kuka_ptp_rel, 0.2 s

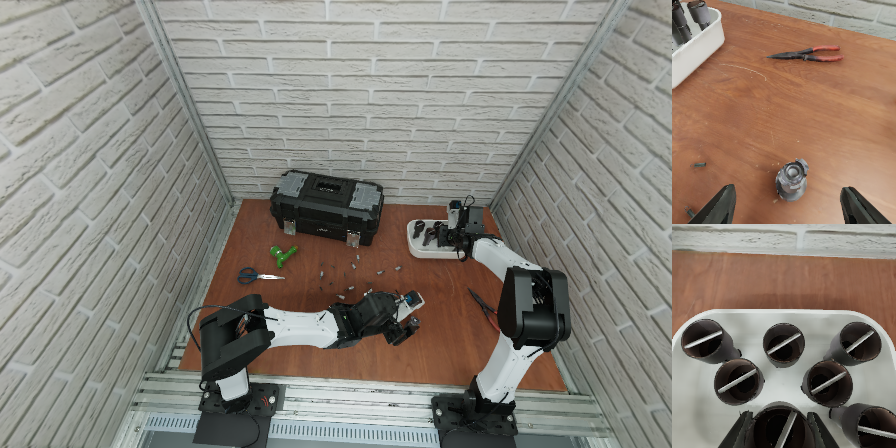R joints 0 109 76 -13 -2 -1, 515 -306 117, 70 3 -72, 3 -100 -1, 37. L joints -65 100 55 14 -1 0, 204 -140 130, 37 -78 -51, -91 -43 0, 62. Camera -93 37 870, 64 5 -77, 6 -100 -1

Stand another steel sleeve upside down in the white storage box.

R: PTP_REL {A1 -0.08, A2 1.18, A3 -1.87, A4 2.41, A5 -0.32, A6 0.03}
R: GRIP(0.0)
L: PTP_REL {A1 0.03, A2 0.00, A3 0.21, A4 -0.26, A5 0.15, A6 0.16}
L: GRIP(61.6)
